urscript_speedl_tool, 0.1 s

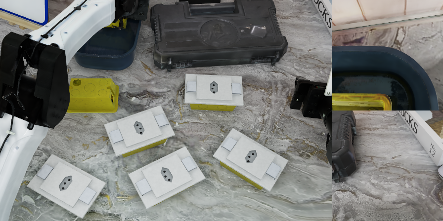R 334 670 495, 7 40 91, 99 5 -9, 90. L -86 679 743, 0 70 71, 99 11 -11, 6. Camera 746, 1 84 54, 100 -1 0

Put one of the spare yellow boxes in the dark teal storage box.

speedl(in_tool([0.000, 0.000, 0.000, 0.00, 0.00, 0.00]), a=5) # right
rq_move(0) # right
speedl(in_tool([0.000, 0.000, 0.000, 0.00, 0.00, 0.00]), a=5) # left
rq_move(255) # left
